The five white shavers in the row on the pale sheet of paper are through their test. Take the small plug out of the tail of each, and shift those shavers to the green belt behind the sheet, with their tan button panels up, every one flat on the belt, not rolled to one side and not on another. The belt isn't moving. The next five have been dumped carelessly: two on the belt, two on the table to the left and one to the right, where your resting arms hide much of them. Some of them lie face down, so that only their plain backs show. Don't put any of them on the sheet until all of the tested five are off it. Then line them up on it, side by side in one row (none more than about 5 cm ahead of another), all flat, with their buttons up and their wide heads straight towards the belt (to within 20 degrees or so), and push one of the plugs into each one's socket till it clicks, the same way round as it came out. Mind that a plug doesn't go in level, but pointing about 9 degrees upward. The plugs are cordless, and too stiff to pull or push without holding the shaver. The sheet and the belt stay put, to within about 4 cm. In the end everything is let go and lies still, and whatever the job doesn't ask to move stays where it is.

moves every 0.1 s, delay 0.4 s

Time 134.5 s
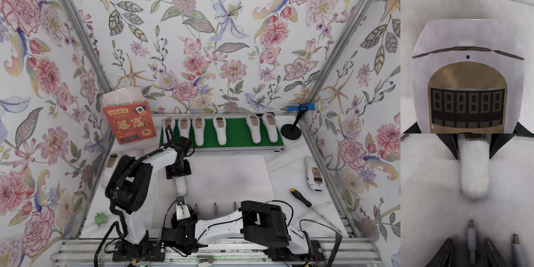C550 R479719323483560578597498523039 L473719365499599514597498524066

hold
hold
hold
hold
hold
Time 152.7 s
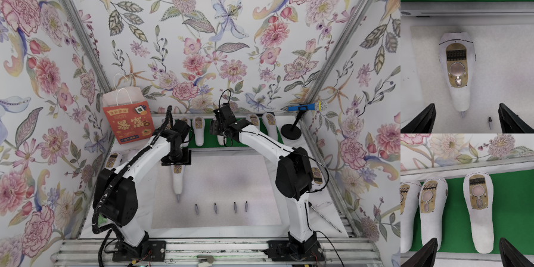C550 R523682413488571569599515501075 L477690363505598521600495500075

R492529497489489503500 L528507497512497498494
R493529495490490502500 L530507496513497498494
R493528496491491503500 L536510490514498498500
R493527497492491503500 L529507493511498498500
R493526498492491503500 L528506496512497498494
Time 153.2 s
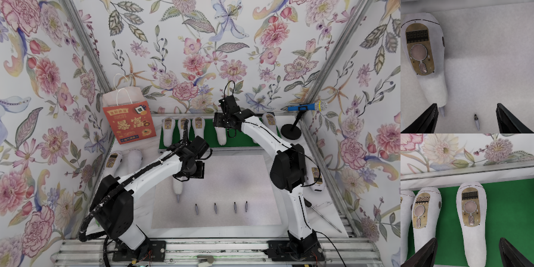C550 R527681420487575565599517501075 L490694354506595530600496493068

R493524498492492503500 L529507496513496498494
R492518497494494503500 L536512490514498499500
R492508496496495504500 L528513492510498499500
R492498496499496504500 L527515495510497500493
R494496497500498503500 L528516494511497500493
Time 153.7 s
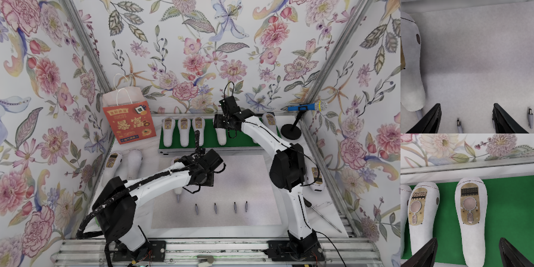C550 R528685420486577562599516503075 L502697349508591541599495491060

R497496498 L535518490513498500500
R499496499 L528515491510499500500
R500496500 L527514494511497499494
R500496500 L530512494512497499494
R500495500 L537514490514498499500
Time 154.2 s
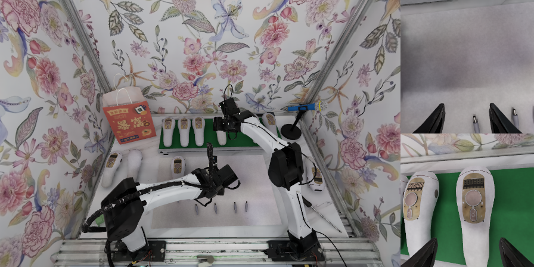C550 R526690419481580557598519507075 L514699343511585552599495487053

R500495500 L532510492511499499500
R500494501 L532507494512498497494
R500493501 L534505494513498497494
R500493501 L540508490515499497500
R500493501 L531509491512499499500
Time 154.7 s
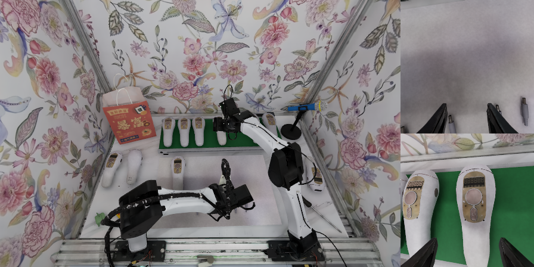C550 R526690419480580556598519507075 L526705336512579560598498483047

R501494501 L526509493511498499494
R501495501 L523506496511498498494
R501496500 L524506496511498498500
L522508494510499499500
L519507494509499499500
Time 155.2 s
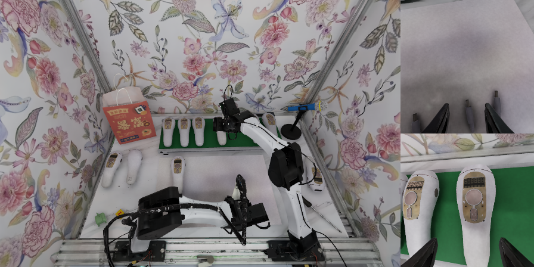C550 R526690419480580556598519507075 L538708330516572568598499479041

L514506498508498499500
L512505499507498500500
L511506499506498500500
L511507498506499500500
L509508497506499501500
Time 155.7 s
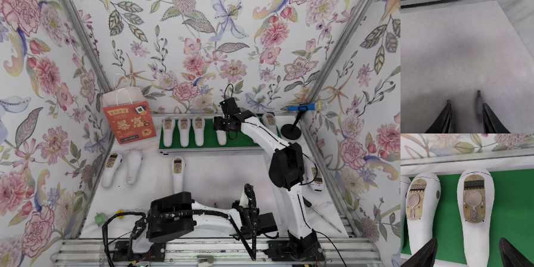C550 R526688419480579558598519507075 L545709327517566573598499478037

L509509497506499501500
L508507498505499501500
L505506499504498501500
L503506500504498500500
L502506501504498501500
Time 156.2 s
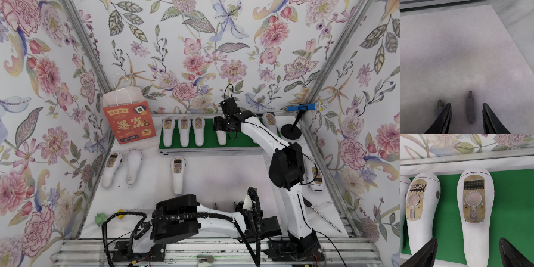C550 R526688419480579558598519507075 L549710326518563576598499478037

L500508500504498502500
L500508500503499502500
L500507500503499502500
L500503500
hold
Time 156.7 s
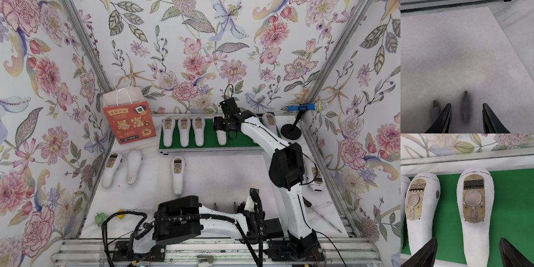C550 R526689419481579557598519507075 L550710326518561577598498479037

hold
hold
hold
hold
hold
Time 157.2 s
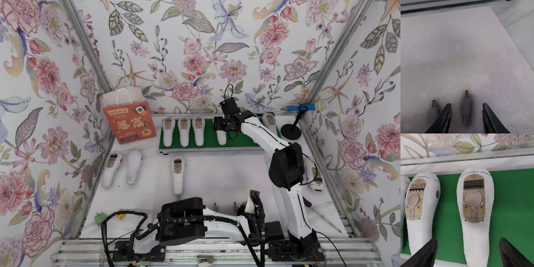C550 R526689419481580557598519507075 L550712326516559579598500480037

R500508503
R499516507
R499529513
R498540518499501500500
R499544518
R500555519497501498500
R501557519497501498500
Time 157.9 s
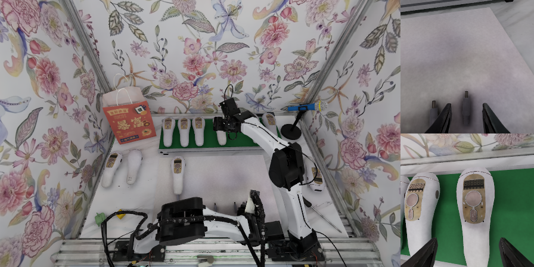C550 R526689419480579558598519507075 L550711326516559579598500480037

R501547517
R502538513
R502528509
R502522507
R503522505498500499495
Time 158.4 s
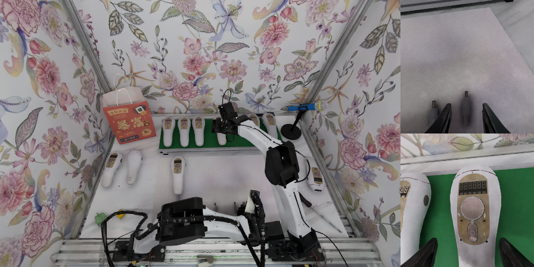C550 R525700424480579559598520506075 L550711326516559579598500480037

R503523503497500499495
R503524503497499499460
R501524502496499499463
R499523501496499499477
R499522500496499499477
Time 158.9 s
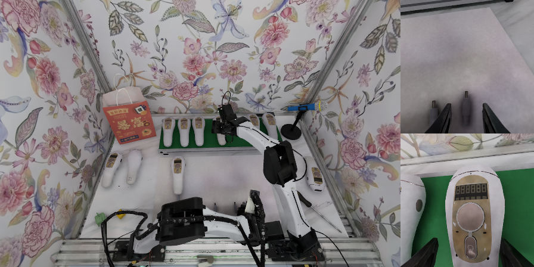C550 R525702426480578560598520506072 L550711326516559579598500480037

R499520500496499499477
R499518499496499499490
R500513497496499499490
R502508495496499498490
R504495489496499498490
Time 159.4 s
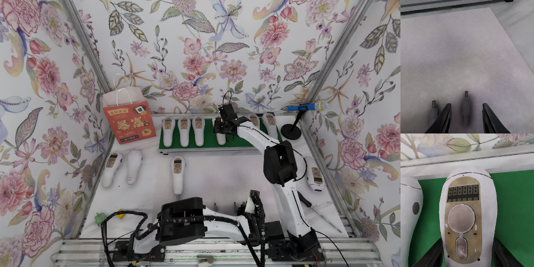C550 R526702427481577560598520505057 L550711326516559579598500480037

R507483484496499498490
R510471477496499498490
R513460470496499498490
R514456467496499498490
R514453470
R509455480
R505456488504499501490
R503456493505499502490
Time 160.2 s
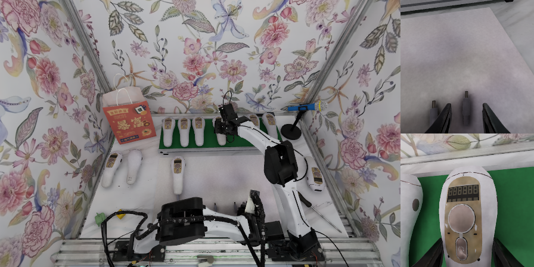C550 R527702425481579558598520505058 L550711326516559579598500480037

R503456494506499502490
R503456494506499502490
R502457494506499502490
R502458496506500503490
R500461500507500503490
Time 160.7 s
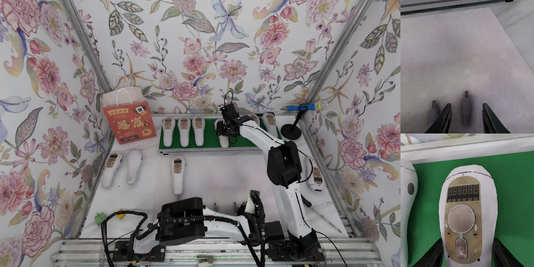C550 R529701420483583553598517504058 L550711326516559579598500480037

R499469502506500503490
R499482503504500502490
R499494503
R499500503
R499501503
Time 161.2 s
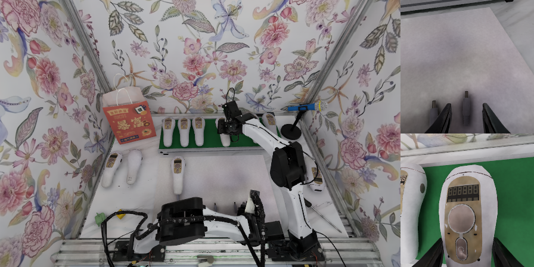C550 R530693418482581555598518505058 L550711326516559579598500480037

R499501503
R499501503
R499500503
R499501503
R499501503
R499502502
R499502502
R499503502
R499503502
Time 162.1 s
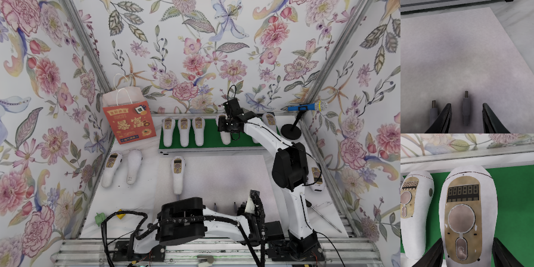C550 R530689418481580557598519506057 L550711326516559579598500480037

R500504501
R500505501
R499505501
R503507494500501500490
R506508487500502500490
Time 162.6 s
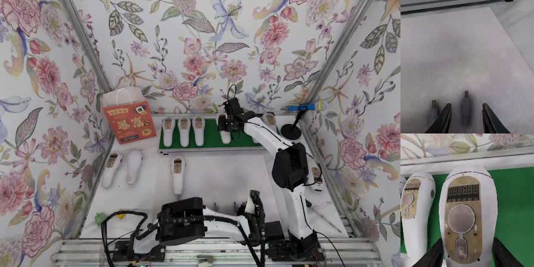C550 R529689418481579558598519506057 L550711326516559579598500480037

R513512474499504500490
R519505462500505500490
R519488464504506502490
R517476467508507503490
R518478466508508503490
R521487462507508502490
R514491471505506501490
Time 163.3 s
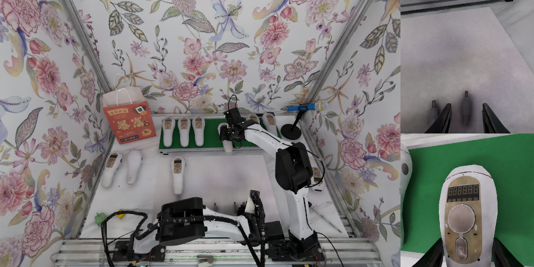C550 R534700410484584552598517504057 L550711326516559579598500480037

R514492471504507501490
R516491470505507502490
R521493460504508501490
R518491469503507501490
R517493471504507501490
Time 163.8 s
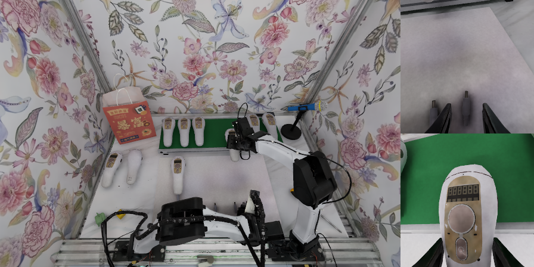C550 R540698397486581557598519498057 L550711326516559579598500480037

R518499468504507501490
R522507458502508499490
R523511456502508499490
R522512460503508500490
R523515463503509500490
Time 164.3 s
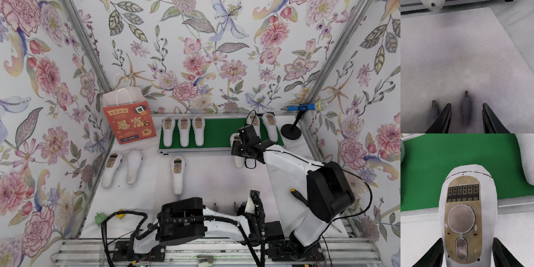C550 R546697386487579560598521494057 L550711326516559579598500480037

R518510475503508500490
R514512481503507500490
R512513484503506500490
R513517482503505499490
R513516482502505499490
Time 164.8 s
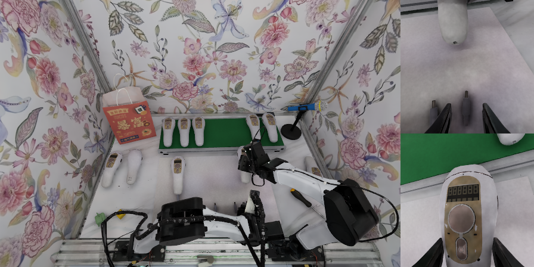C550 R553702370491580560597521488057 L550711326516559579598500480037

R510509488502504499490
R508507493503504499490
R507507496503504499490
R508510494502504499490
R508513493501503498490
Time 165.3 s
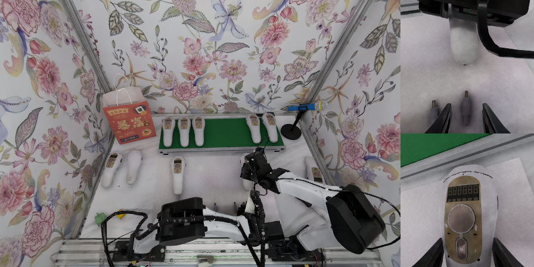C550 R555708365492579560597521485057 L550711326516559579598500480037

R508515492500503498490
R508513493500503497490
R508514493500503497490
R508515493499503497490
R508515492499503497490
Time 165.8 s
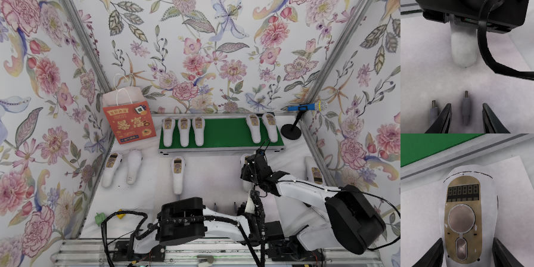C550 R555710365491577563596523484057 L550711326516559579598500480037

R508513492498503496490
R508511492499503496490
R508511492499503497490
R508510492499503497490
R509511492498503497490
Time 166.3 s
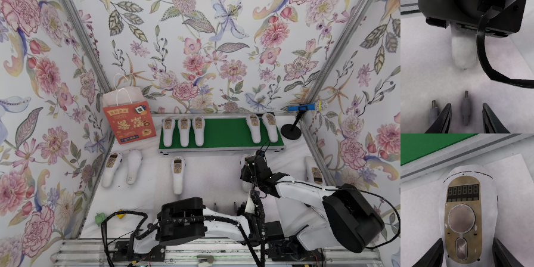C550 R555711365491577564596524484057 L550711326516559579598500480037

R508509493498502497490
R506507494498501497490
R506507495498501497490
R506506495498501497490
R505506495498500497490
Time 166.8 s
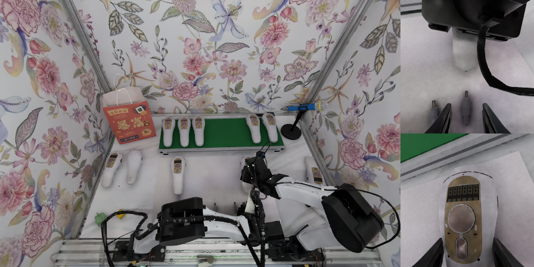C550 R556712364492576564596524483057 L550711326516559579598500480037

R505506495497500497490
R504505495497500497490
R502504496498499498490
R502504496498499498490
R502504496498499498490
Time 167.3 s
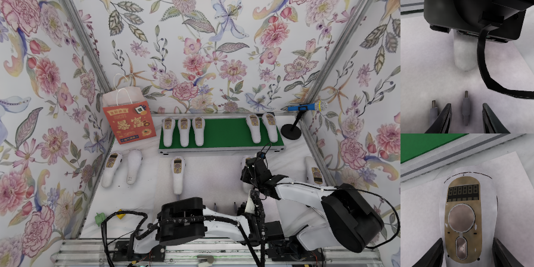C550 R557713364494576565596523482057 L550711326516559579598500480037

R502504496498499498490
R502504496
R502504496
R502504496
R502503496
R502503497
R502503497
R501503497
R501503497
R501502499499500500517 L500504501
R500500501500500500517 L500508501500501500500
R499500501500500500515 L499515502500502500500
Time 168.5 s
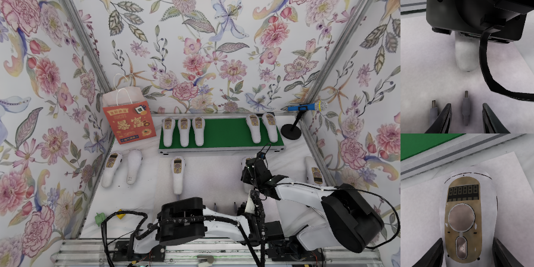C550 R557713364494576565596522482057 L550711326516559579598500480037

R493491508504500504500 L499521502500503500500
R491490513501500504500 L498523502
R491490514496500504500 L500521501
R489491516491500504500 L501514501
R487490518487499505500 L500511501
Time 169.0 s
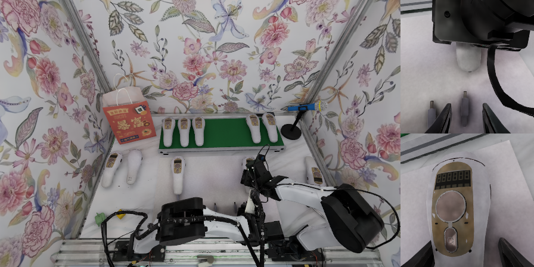C550 R559716361498580561597516482073 L551712326517559579598499479037

R487491517485499505500 L499508501
R487493515483499504500 L498508501
R487495513482499504500 L497508501
R487497511482498504500 L497507501
R487498510481498504500 L497507501
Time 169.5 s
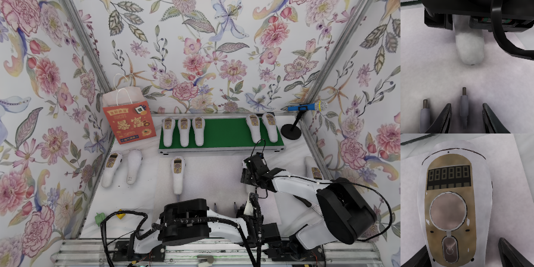C550 R560717361502588548598508481073 L551717326519559579597500477037

R487498509481499504500 L497507501
R487498510483499505500 L497506501
R488497509485500505500 L498504501
R489496507490501506500
R489495508496501506500
